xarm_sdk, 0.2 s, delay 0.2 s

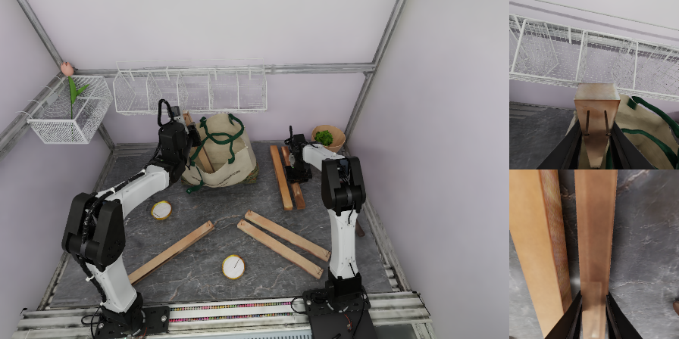R 458 -271 29, 17 0 -99, 2 -100 0, 30. L 543 135 293, 99 -7 -15, -4 -98 17, 32. Camera -135 -24 855, 63 -7 -77, -10 -99 2
right.set_servo_cartesian([458.3, -270.7, 28.6, 180.0, -9.6, 1.2])
right.set_gripper_position(264)
left.set_servo_cartesian([543.2, 135.1, 292.9, 132.3, -76.8, 44.5])
left.set_gripper_position(280)

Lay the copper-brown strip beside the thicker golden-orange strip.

right.set_servo_cartesian([463.4, -268.2, 26.7, 179.8, -10.6, 1.7])
right.set_gripper_position(0)
left.set_servo_cartesian([546.9, 142.1, 287.4, 129.8, -76.7, 48.2])
left.set_gripper_position(0)
